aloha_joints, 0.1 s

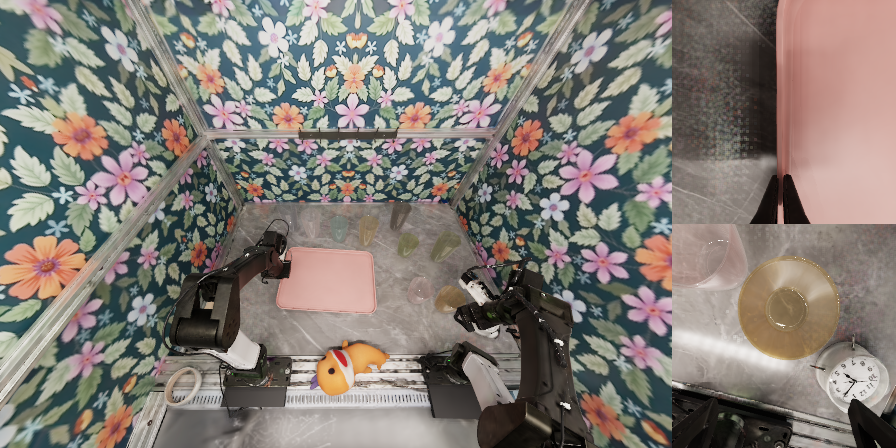R joints -33 50 44 -74 -12 -48, 135 -356 131, 23 6 -97, 27 -96 0, 92. L joints -4 94 52 -34 1 -1, 320 282 37, 23 -2 -97, -6 -100 1, 4. Camera -46 64 803, 63 0 -78, -1 -100 0
[-0.062, 1.647, 0.916, -0.590, 0.019, -0.022, 0.05, -0.577, 0.873, 0.771, -1.290, -0.201, -0.839, 0.99]

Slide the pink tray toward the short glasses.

[-0.199, 1.572, 0.827, -0.535, -0.063, -0.237, 0.00, -0.848, 1.007, 0.836, -1.316, -0.322, -1.329, 1.00]
